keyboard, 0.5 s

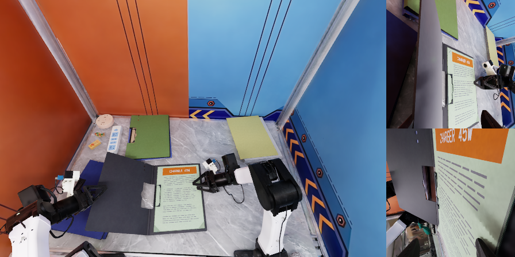R 29 796 342, -94 34 -9, 34 94 3, 55. L -339 667 263, 56 48 67, 64 -77 2, 59. Camera 835, 1 76 65, 100 -1 0

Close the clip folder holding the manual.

R> a11 r88 w10 e4 L> d60 r48 w3
